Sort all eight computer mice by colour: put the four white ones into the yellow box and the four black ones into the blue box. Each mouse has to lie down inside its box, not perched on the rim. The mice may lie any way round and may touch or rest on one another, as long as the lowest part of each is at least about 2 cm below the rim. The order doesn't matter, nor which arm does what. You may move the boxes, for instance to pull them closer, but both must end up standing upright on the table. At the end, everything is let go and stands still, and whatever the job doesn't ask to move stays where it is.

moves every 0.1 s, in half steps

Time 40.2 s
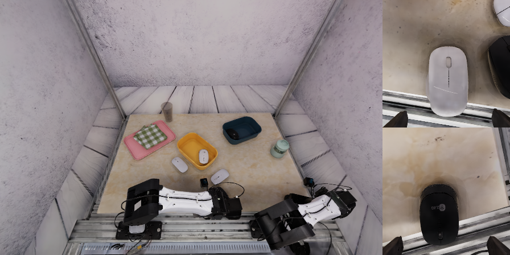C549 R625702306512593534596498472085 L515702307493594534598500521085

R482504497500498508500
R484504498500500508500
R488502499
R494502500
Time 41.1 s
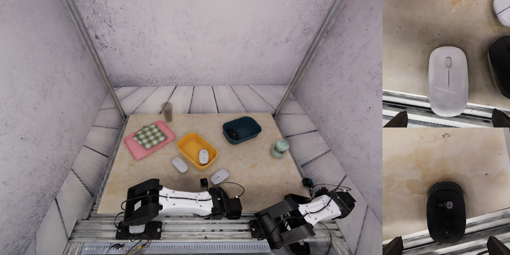C549 R622703306508594534596501473085 L515702307493594534598500521085

R505544505500490500500 L487544517498506499500
R506558510501490498500 L486566521
R512556516502492494500 L490574522
R520544518503494490500 L505564520
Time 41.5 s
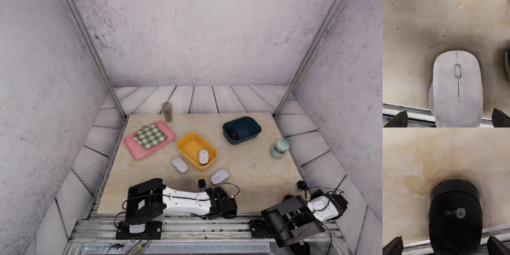C549 R620712306502594533597506476085 L512710308491594534598502519085

R526534519504498486500 L508558517500502494500
R527524515503500488495 L509544513500500494495
R522518512503502490495 L505534512500500494495
R518508509502502492490 L504522509501500496490
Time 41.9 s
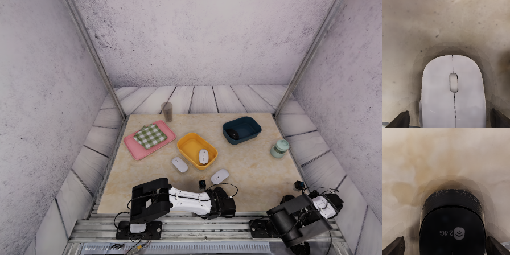C549 R622717308505594534597504477080 L514715310493594534598500518079

R515504506502502492490 L498516506501500498490
R511502505500502494490 L497514505500500500490
R508502502499500496490 L495512505500500500490
R506500502499500498490 L493512504500500500490
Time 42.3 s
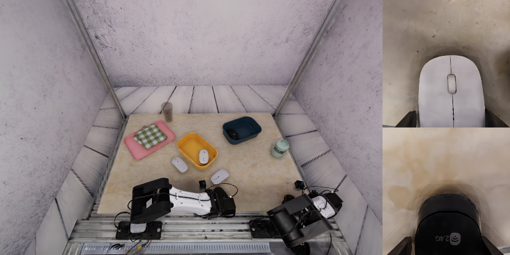C549 R623717308506593535597502477065 L514716310494594534598499518065

R506500500499502498490 L493512504500500500490
R504486499499502498490 L493496504500500500490
R502470499499502498490 L493480504500500500495
R504440499499500498495 L493450504499500502495
